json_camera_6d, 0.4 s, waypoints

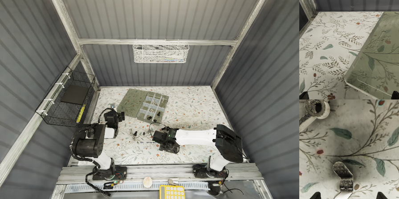R 123 329 820, 4 53 85, 98 16 -15, 62. L -268 101 947, -20 -42 88, 98 -8 19, 94. Camera 877, 0 -64 -77
{"right": {"position": [0.123, 0.329, 0.820], "rotation": [0.210, -0.834, 0.510, 0.977, 0.156, -0.147], "gripper": 0.062}, "left": {"position": [-0.268, 0.101, 0.947], "rotation": [0.007, -0.903, -0.429, 0.979, -0.082, 0.187], "gripper": 0.094}}

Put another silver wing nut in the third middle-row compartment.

{"right": {"position": [0.120, 0.339, 0.837], "rotation": [0.217, -0.831, 0.513, 0.976, 0.170, -0.139], "gripper": 0.063}, "left": {"position": [-0.268, 0.101, 0.947], "rotation": [0.006, -0.903, -0.430, 0.979, -0.083, 0.188], "gripper": 0.094}}
